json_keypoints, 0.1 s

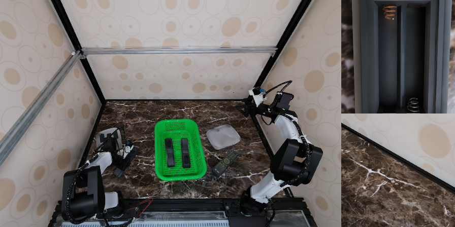R 455 -339 274, 71 62 -34, 66 -75 0, 75. L 236 315 17, 30 -16 -94, -49 -87 -1, 47. Camera -129 65 881, 65 -1 -76, -1 -100 1
{"right": {"points": [369.9, -413.3, 315.1, 423.1, -303.2, 273.5, 486.1, -374.7, 273.9]}, "left": {"points": [200.5, 334.0, 129.7, 219.5, 285.6, 16.4, 252.5, 344.1, 16.9]}}

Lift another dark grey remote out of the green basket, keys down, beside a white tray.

{"right": {"points": [369.7, -413.2, 314.9, 422.9, -303.2, 273.4, 485.6, -374.5, 273.5]}, "left": {"points": [201.3, 333.2, 129.8, 214.9, 275.9, 16.7, 257.3, 351.2, 16.6]}}
